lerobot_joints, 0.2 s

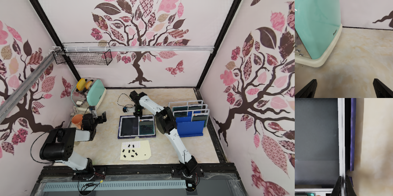R joints 36 143 129 -68 -10 -54, 393 26 40, -1 21 -98, 100 2 -1, 6. L joints 3 92 23 46 0 -4, 393 319 89, 92 4 -39, 5 -100 2, 92. Camera -127 -62 892, 64 0 -77, -2 -100 -1
{"right_j1.pos": 36.4, "right_j2.pos": 143.2, "right_j3.pos": 128.5, "right_j4.pos": -68.2, "right_j5.pos": -10.4, "right_j6.pos": -53.8, "right_grip.pos": 6, "left_j1.pos": 2.6, "left_j2.pos": 91.6, "left_j3.pos": 22.5, "left_j4.pos": 46.4, "left_j5.pos": -0.1, "left_j6.pos": -3.7, "left_grip.pos": 100}

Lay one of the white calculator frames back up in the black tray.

{"right_j1.pos": 36.2, "right_j2.pos": 141.7, "right_j3.pos": 126.7, "right_j4.pos": -65.4, "right_j5.pos": -10.2, "right_j6.pos": -54.5, "right_grip.pos": 0, "left_j1.pos": 2.6, "left_j2.pos": 91.6, "left_j3.pos": 22.5, "left_j4.pos": 46.4, "left_j5.pos": -0.1, "left_j6.pos": -3.7, "left_grip.pos": 100}
